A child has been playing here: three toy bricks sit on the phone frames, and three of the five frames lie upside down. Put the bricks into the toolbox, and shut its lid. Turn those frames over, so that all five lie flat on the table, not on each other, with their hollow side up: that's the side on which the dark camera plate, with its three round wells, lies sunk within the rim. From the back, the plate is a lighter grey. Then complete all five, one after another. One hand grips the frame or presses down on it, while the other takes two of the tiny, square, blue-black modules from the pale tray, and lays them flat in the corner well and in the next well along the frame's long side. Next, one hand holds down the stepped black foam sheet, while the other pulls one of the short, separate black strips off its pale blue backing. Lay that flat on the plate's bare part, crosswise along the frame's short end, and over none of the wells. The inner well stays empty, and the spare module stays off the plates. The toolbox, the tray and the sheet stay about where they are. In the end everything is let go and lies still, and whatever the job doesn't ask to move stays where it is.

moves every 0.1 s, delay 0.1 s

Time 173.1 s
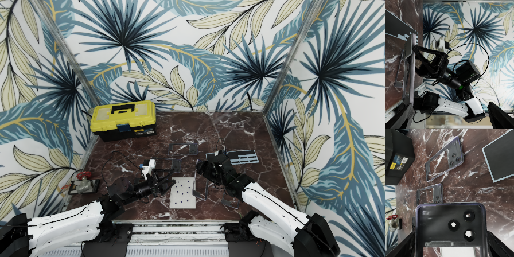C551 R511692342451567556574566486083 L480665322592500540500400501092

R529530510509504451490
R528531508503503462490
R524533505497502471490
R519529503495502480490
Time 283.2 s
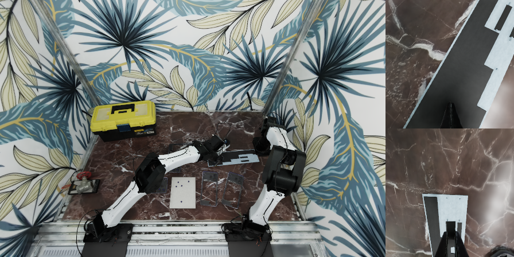C551 R588705371504599515509515402008 L536720372547583531556500417000

R473500493500490499500 L506417506509499488500
R447501486499481499500 L508409507511499485500
R425500479499473499500 L492429486512500490500
R417498480500469500500 L476453465511500496500
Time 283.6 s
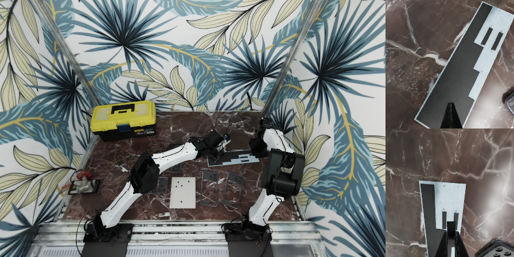C551 R579704368503599516518515403008 L535706371551579534556500417000

R421500479500470499500 L463474447512500501500
R423502479499471499500 L465476445515500501500
R423503478498471499500 L466476449519499499500
R423503477498471498500 L465476454520498498500
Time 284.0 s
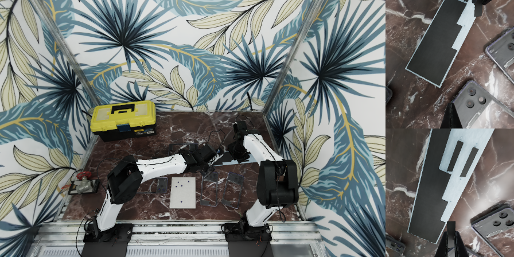C551 R551703362498599516549515414008 L519708349543584534552508415000

R424503475498471498500 L465477456521497496500
R425503473498472498500 L464479456521497496500
R426503474498473497500 L464481455521497495500
R426503476498473497500 L464483454521496495500
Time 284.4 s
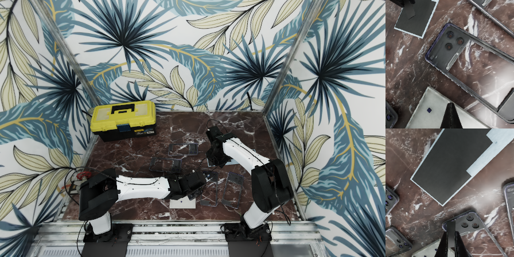C551 R524702355493599515575515436008 L502711328538582543546524414000

R424505479498473497500 L480479476517495492500
R425507478497473496500 L496476498513493490500
R425507477497473495500 L508473515509491488500
R425507476497472495500 L509475516507492489500
